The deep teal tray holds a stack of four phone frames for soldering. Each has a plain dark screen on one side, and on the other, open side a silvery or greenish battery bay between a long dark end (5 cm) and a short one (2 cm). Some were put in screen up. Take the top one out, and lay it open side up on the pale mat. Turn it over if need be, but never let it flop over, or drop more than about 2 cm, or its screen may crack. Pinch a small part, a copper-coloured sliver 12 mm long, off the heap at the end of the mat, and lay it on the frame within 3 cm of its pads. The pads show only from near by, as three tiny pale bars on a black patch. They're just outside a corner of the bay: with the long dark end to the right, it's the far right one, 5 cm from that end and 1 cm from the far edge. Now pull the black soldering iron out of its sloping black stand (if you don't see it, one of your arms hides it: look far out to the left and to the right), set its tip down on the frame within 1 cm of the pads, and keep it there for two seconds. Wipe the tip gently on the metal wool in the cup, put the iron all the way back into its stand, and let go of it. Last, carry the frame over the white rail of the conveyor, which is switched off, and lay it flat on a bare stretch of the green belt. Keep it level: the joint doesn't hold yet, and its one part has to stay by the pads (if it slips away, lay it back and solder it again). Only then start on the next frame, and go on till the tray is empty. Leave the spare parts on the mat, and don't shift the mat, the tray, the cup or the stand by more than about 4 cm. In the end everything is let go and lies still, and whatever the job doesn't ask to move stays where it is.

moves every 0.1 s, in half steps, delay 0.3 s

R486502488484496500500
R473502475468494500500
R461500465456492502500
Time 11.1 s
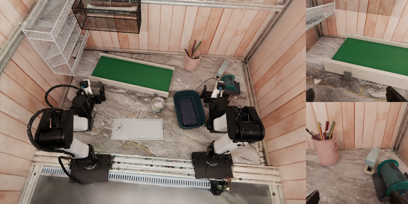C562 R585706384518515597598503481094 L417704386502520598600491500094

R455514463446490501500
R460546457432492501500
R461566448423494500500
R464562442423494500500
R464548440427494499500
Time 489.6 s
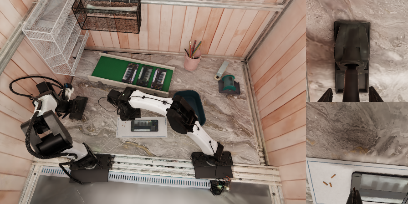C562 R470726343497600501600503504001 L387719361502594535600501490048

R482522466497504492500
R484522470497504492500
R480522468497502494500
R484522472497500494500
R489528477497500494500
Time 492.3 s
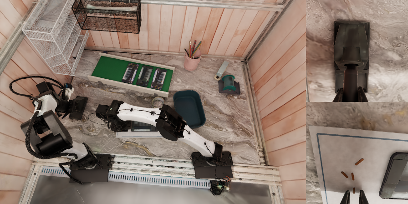C562 R461733331501600500600499503013 L388719361503594534600501490019

R500484500500498502500
R496468500502498504500
R485442510507494511540 L501496492494500501490
R472418522513492521540 L502490484488500501490
R475418523515490520540 L501488480486500500490
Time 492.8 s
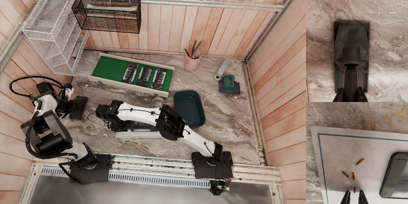C562 R461733331501600500600499503013 L388719361503594534600501490019

R511420525520486518540 L501484476488502501490
R544418527525482519532 L501482474490502501490
R568416530529480519512 L498480472492502501490
R541424535527484521500 L499478474494502501490
R534436542529482525500 L500476470
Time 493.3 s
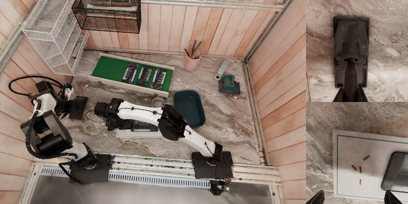C562 R460727332497600503600502507086 L388718359503595531600500491019

R544452547531482522500 L499474464
R572456545531480518500 L501472460
R548450544529484521500 L502476466
R540442545531482524500 L501476464
R544446543533478524500 L501474460496504500490
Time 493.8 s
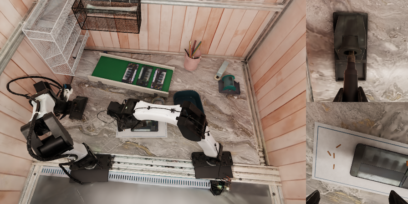C562 R475720332492599512598505519092 L387716357503596529599500490019

R568450540533476520500 L500470454
R547452540529482519500 L501474462
R543448541531480522500 L505472459496504499490
R549454538533478522500 L506472455496504497490
R571456535533476520500 L507466447495502495490
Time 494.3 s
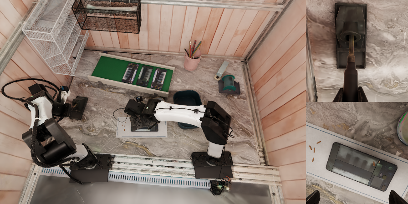C562 R489715336484596522595509531092 L387712351503596529599500490019

R549454534529482519500 L509470457496502497490
R541452535531480520500 L511458460498500496490
R548458532531476520500 L508446465500496498490
R570462529531474520500 L501430462502492502490
R547460524525480519500 L502442471502494502490
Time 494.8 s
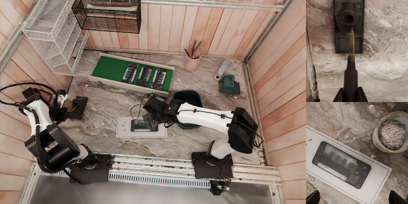C562 R502710339473591531590512542092 L387709343504597525599498490019

R537456524527476521500 L528448495500502498490
R543460523529474521500 L548454516496508497490
R565464522531472522500 L563448532494510497490
R543462519527478521500 L547462522496504499490
R534458518529474521500 L544466517492498497490
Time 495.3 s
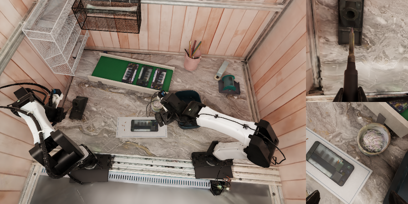C562 R515706343464585538584512552092 L387699340503596526600499492019

R537460520531472520500 L549468518490498497490
R561460523535472522500 L558456531492502499490
R540462517531474518500 L543466521
R534460514532472516500 L544472513494496499490
R536466514532470516500 L552474510492498499490
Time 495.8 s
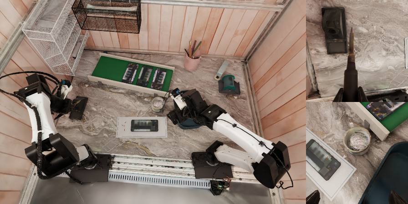C562 R529702347454577544579513559092 L399692348506597524598498483019

R559464519534474518500 L565468518492502501490
R546466512532474514500 L552472516494500501490
R537464505534470514500 L551476508492494503490
R541464505534468514500 L555480505492492503490
R556460511536470516500 L565480506492492503490
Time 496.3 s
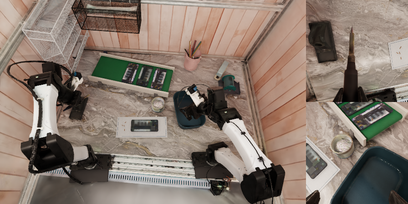C562 R544698353447567552576512564092 L411686354508597521597497476019

R539460509534470512500 L551482504494490503490
R508460503532470510500 L553488501494490503490
R485464494527474507500 L561490500497494504490
R483464492523482505500 L577492500497498504490
R488468498521488503500 L553492501
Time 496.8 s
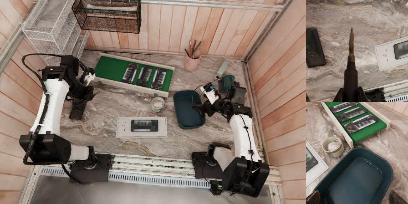C562 R556695356439558554571511569092 L424683356508598518597497474019

R492470499518492502500 L550496498500494504490
R494472501516494502500 L556502493500494504490
R496476502514496502500 L573504491503498506490
R499484504510498501500 L554504497
R500492504506500501500 L550510496504496503490
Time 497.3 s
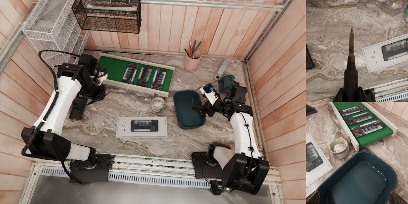C562 R554694355433554551565508576092 L438683356508599515596497471019

R502496504 L553514491504496503490
R502498504 L569520485504498503490
L553520487
L547524486502496504490
R502504500 L548528480502496504490
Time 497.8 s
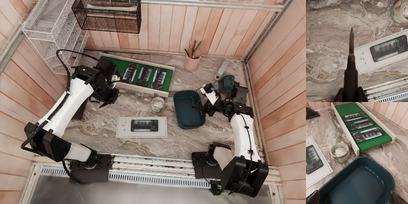C562 R554691356432550553563505577092 L452685353507599516594498466019

R502504500 L559534472505500505490
R502504500 L546526480
R500504498 L542528481504496503490
R500504498 L543530476506496503490
R500504498 L552538465504498503490
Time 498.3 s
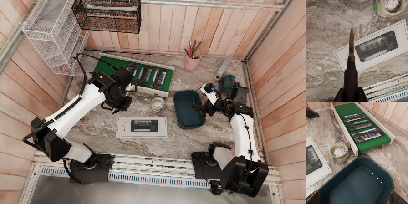C562 R554690356432550554563504577092 L465690346508599514592499460019

R500504498 L541530475
R500504498 L540530479506496501490
R500504498 L543532476508498501490
R500504498 L550538467508500503490
R500504498 L541530475506498501490
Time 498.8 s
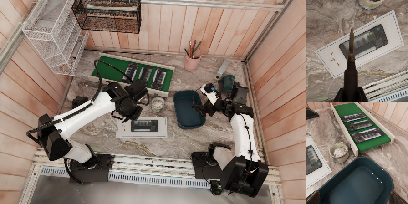C562 R554690356432550554563504577092 L475695339508599514590499456019

R500504498 L529534488506496501490
R500504498 L519536494506494501490
L517538494506496503490
L519536494506498503490
L512530499506496501490
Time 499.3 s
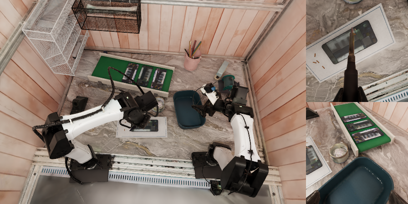C562 R554690356432550554563504577092 L484701332508599514588500453019

R500504498 L503526506506496501490
L495524507506494503490
L495522507506496503490
L495522507506496503490
L495524505504496503490
